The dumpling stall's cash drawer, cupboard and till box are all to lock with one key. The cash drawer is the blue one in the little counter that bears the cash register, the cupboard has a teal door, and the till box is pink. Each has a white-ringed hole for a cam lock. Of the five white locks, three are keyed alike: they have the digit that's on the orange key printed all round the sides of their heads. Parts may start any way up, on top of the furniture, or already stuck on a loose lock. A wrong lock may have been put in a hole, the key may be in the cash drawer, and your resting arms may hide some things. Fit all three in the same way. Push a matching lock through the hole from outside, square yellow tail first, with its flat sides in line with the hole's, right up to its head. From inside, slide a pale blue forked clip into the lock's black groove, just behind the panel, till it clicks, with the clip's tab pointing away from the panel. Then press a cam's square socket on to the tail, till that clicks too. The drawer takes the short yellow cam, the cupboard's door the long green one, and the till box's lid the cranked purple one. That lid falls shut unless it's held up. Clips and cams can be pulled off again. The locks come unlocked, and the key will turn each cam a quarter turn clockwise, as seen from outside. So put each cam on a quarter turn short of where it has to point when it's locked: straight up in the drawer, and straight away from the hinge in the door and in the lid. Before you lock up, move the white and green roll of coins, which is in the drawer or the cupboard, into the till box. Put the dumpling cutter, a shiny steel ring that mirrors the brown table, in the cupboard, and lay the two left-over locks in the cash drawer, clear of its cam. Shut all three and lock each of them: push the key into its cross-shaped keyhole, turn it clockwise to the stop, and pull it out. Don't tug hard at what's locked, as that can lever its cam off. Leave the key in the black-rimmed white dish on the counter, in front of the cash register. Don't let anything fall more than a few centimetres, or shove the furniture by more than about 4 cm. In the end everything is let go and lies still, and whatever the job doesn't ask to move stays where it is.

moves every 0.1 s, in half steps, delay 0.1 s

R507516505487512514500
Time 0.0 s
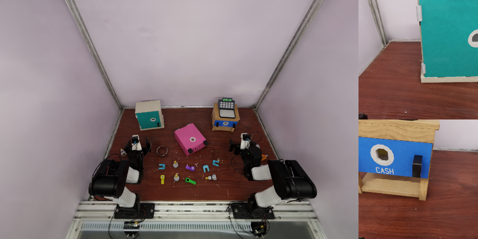C549 R591694374500523597600495501096 L431690371479513597598508520096

R517532509475522528500
R532554511456542544460
R541568506444554556460
R545564497441566558469
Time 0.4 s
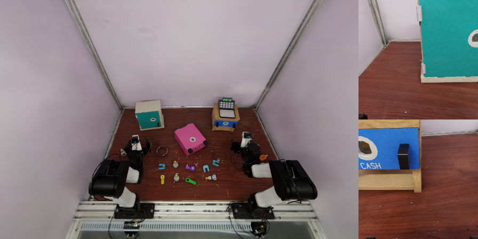C549 R594698377508537592599510487057 L431690371479513597598508520096

R547562482437574555489
R547548466437580551494
R547534454440584544500
R547524438441588537500
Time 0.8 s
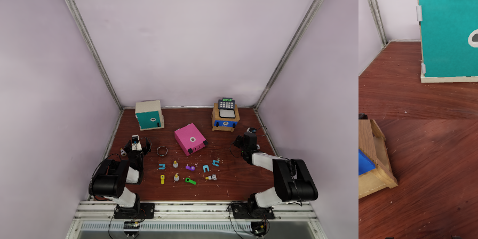C549 R600701380523562575583528451046 L431690371479513597598508520096

R548522423439592531500
R546518413438594520500
R543512403438594513500
R540500405442590504500
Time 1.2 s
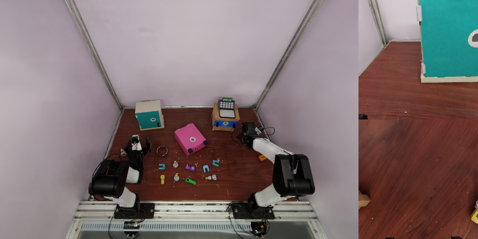C549 R606699377537581546550524417046 L431690371479513597598508520096

R535490410447586496500
R529488427458570492500
R522490443465556488500
R524506458473534490500
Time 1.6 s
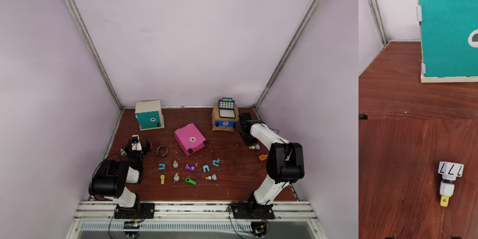C549 R609697373545587518517511402046 L431690371479513597598508520096

R528520477481520490500
R533530474483510491500
R535534473484508493500
R531524473487506494500
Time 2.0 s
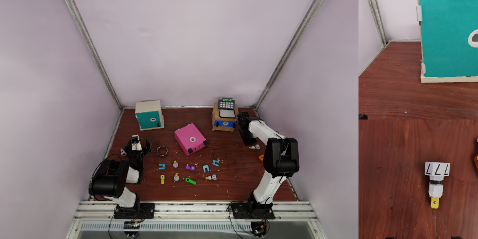C549 R611700372546588511510507401046 L431690371479513597598508520096

R523518475487504494500
R513512479487502494500
R510510481487500494500
R510510478487500494500
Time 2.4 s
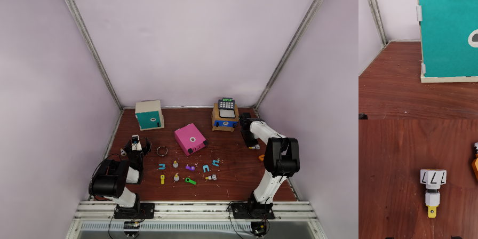C549 R613701372546588510509507401046 L431690371479513597598508520096

R510508478487500494500
R509506479489500493500
R510504481490500494500
R507504484491500496500
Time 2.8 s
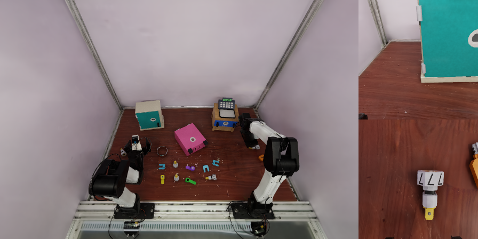C549 R614702371548587507509504400046 L431690371479513597598508520096

R504500491495500499500
R501500495
hold
hold
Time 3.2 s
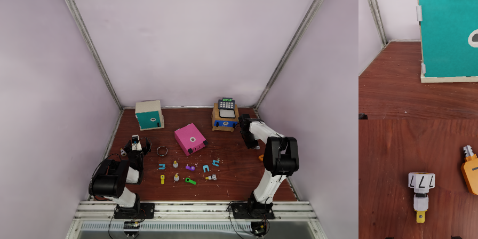C549 R614703369549587505509501400046 L431690371479513597598508520096

hold
R508512509504500500500
R516524516506500499500
R524538518506500499500
R524540521506500499500
R517532520508498498500
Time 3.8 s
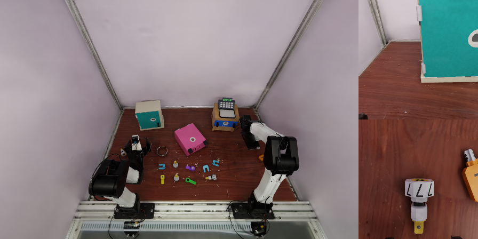C549 R617708369549587504508500400046 L431690371479513597598508520096

R512524521509498499500
R511520519509498499500
R512520516507500500500
R511518515
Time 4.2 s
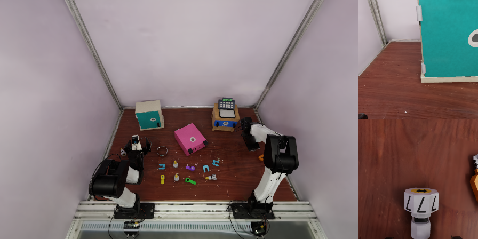C549 R619711369549587505508501400046 L431690371479513597598508520096

R507516512
R505516509503500501500
R504518507
R504516507
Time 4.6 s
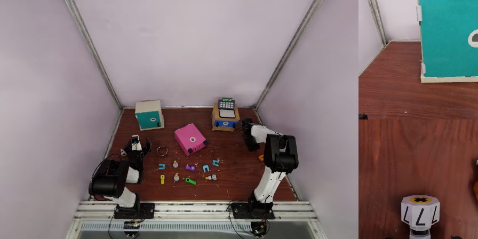C549 R621713369550587504508500400046 L431690371479513597598508520096

R504512507
R502506511
R500504512
R498504513
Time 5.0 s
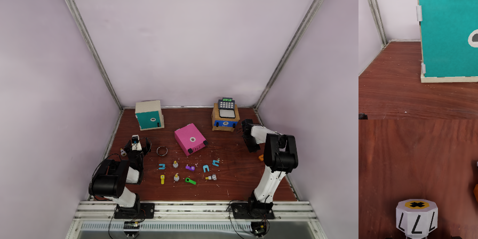C549 R621714369550587503508499400046 L431690371479513597598508520096

R499504510
R498502508
R499502505
R498502504
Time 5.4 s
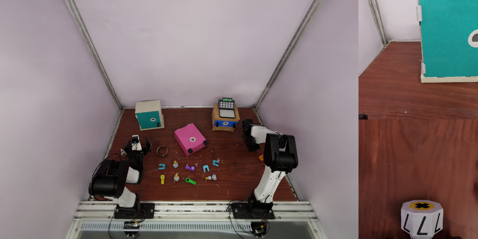C549 R621715370550587505508501400046 L431690371479513597598508520096

hold
hold
R497500499498500501460
R497500499498500501460
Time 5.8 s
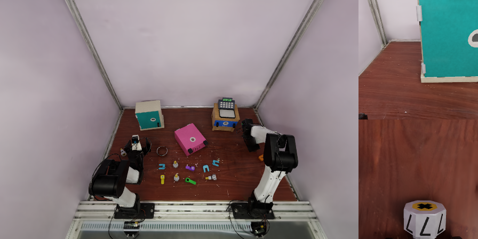C549 R621715370550587505508502400025 L431690371479513597598508520096

R497500499498500501476
R497500499498500501485
R498500501500500500485
R499500498500500500485
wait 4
R491474492497498502490 L535494505502516483500
R481450483492494502490 L570486513502534468500
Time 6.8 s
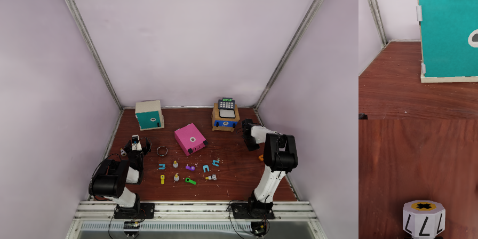C549 R621715370550587505508501400017 L432690371480513597598508519096

R477438497496488505490 L608476507500552449470
R477428520507482505490 L631466502498562434470
R462432538509458508490 L644456493492568426484
R446442543507438512490 L650458484484572424500
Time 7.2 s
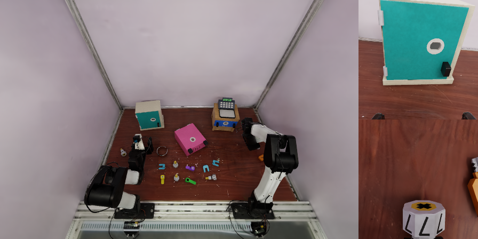C549 R619710369547588504515497401017 L448685372509512599598482493066

R424450544505416516490 L648458472473574426500
R408456544506404518490 L646456461467574427500
R397458542507398517490 L637454453458572432500
R392456545512396516490 L628452446451568436500
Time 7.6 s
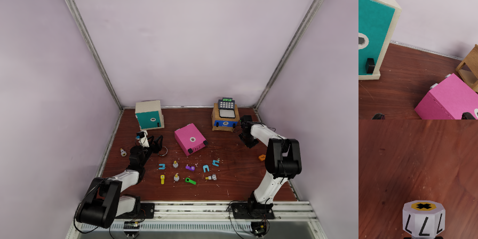C549 R607706372535592518553497415017 L469676368546511588578448465066

R387454548517396513490 L604454451453558447500
R384450547521394513490 L585456455456548456500
R380448544527394510490 L558468476466532469500
R378444545530394508490 L542472492477518476500
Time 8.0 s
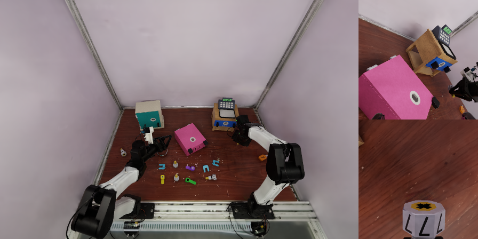C549 R592703376515593532587503451017 L482669363569513572554425462066

R377442544536396507490 L531484510485508486500
R375438543541396506490 L527496523491502492500
R373434539547396505490 L518498522494500494500
R373428539550396503490 L509490516
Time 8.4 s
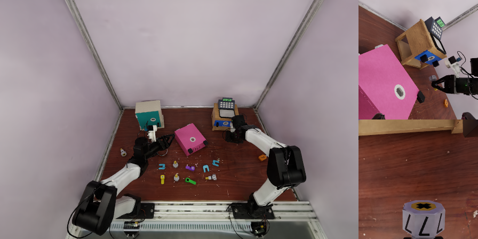C549 R575700379494590543600508498017 L487671364572516568549419467066

R373434537552398502490 L503474510505498497500
R372440535554400501490 L502470508507500496500
R374438530558402501490 L504472507507500496500
R374432527564404502490 L504474507507500496500
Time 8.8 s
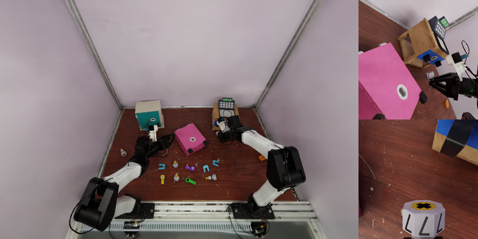C549 R559697381473583549589503545017 L487671365571516569549419468066

R375428524570406501490 L503478505505500497500
R376424521573406502490 L502484503
R378422518577408501490 L503492501
R379422515579410500490
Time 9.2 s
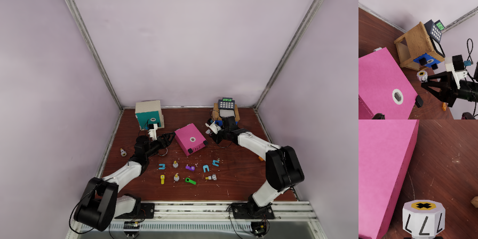C549 R544691383452571552562485577017 L487668366571513569548419466066

R379412515586414501490
R377398516593418501490
R382394511596422502490
R386394506599424503490
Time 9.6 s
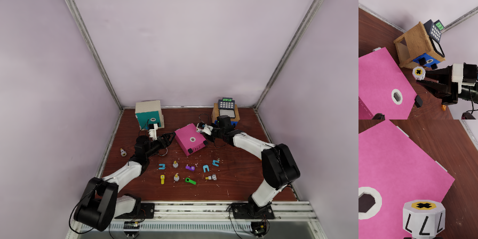C549 R528686384434556551529457585017 L487668366571513569548419466066

R389394500601428503490
R391394496604430504490
R396394489605434506490
R400394487606438508490
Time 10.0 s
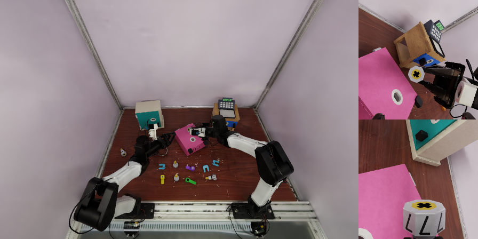C549 R516681384422542546504430571017 L487668366571513569548419466066

R409398483605444509490
R415402480601450511490
R428412479588458511490
R440420480574466512490
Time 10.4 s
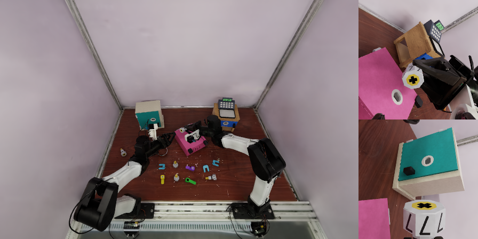C549 R503675382411525537488406533017 L487668366571513569548419466066

R456430484555474512490
R465440488540480514490
R487458494527488510490
R504478500517494509490
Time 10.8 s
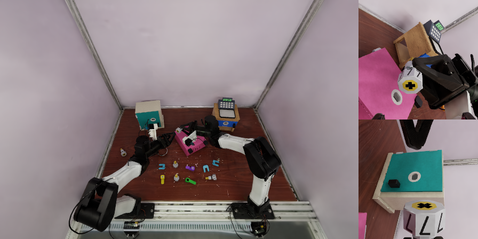C549 R499672381408519534487402518017 L487668366571513569548419466066

R506478499514494508490
R502478496511494507490
R499476494511494507490
R499476494511494507490
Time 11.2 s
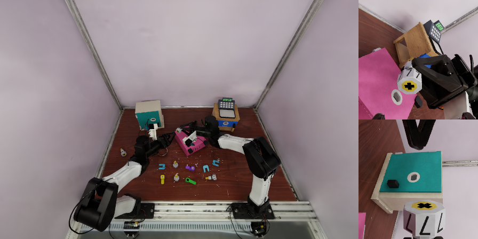C549 R499673381408518533487402517017 L487668366571513569548419466066

R499476494511494507490
R499476494511494507490
R500476496510494506490
R499480498507496505490
R499486498505498504490
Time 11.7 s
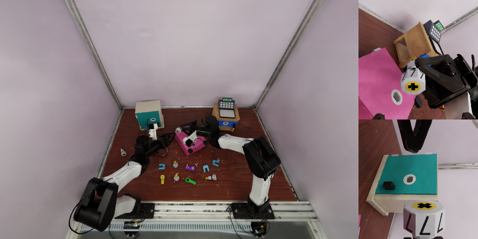C549 R499671381406515532488402513017 L487668366571513569548419466066

R499490498
R500494500
hold
hold
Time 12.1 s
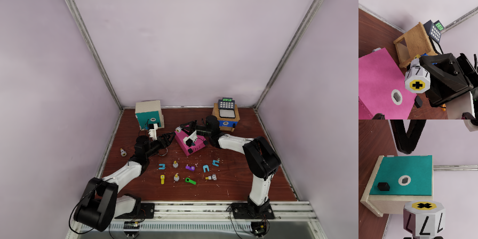C549 R499670381406513531490401511017 L487668366571513569548419466066

hold
L509502516503502501500
L517502529
L517502529
L520506530
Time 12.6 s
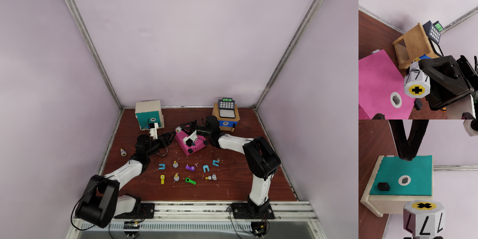C549 R499670381406513531490401511017 L489668368572513568547419465066

L518508527
L517510525
L516510523
L514508520
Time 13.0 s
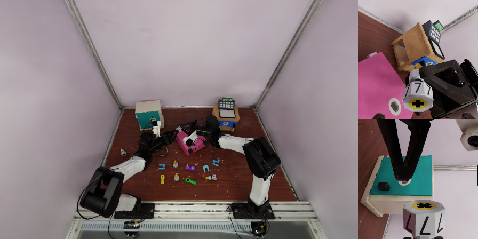C549 R499670381406513531490401511017 L492669371572513568547419465066

L515506521
L510506517
L510510517
L512510516498500501500
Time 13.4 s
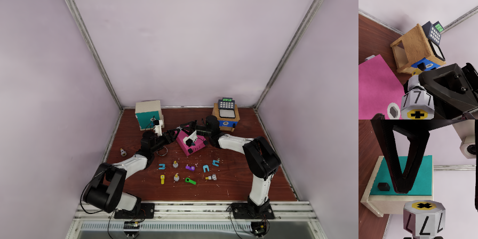C549 R499670380406513531490401511017 L494669373572512568547420464066

L515512517
L513512514
L509512511
L505512509
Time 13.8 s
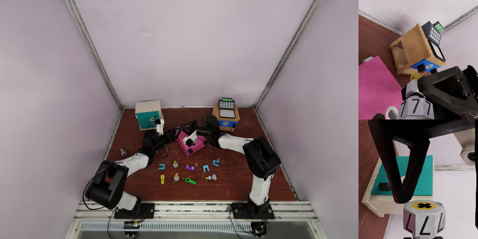C549 R499670380406514531490401512017 L495669374573512568547420464066

L502510508
L501510506
L501510506
L501510506
L501508506
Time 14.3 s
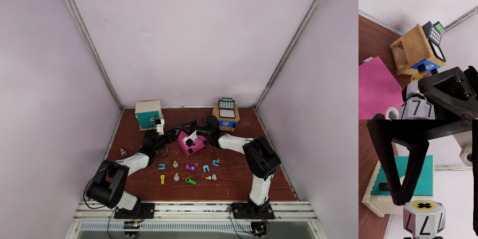C549 R499670380406514531490401512017 L496670375573512568547420464066

L502506503
hold
hold
L500500500498502501460
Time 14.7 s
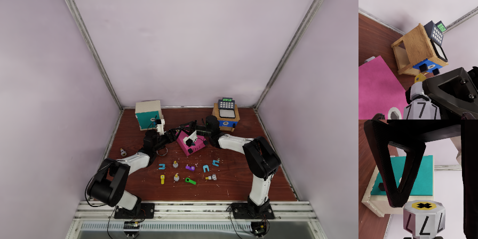C549 R499670380406514531490401512017 L496671375572513568548420464066

L500500500498502501460
L500502500498500501460
L499504498498500501470
L499504498498500501471
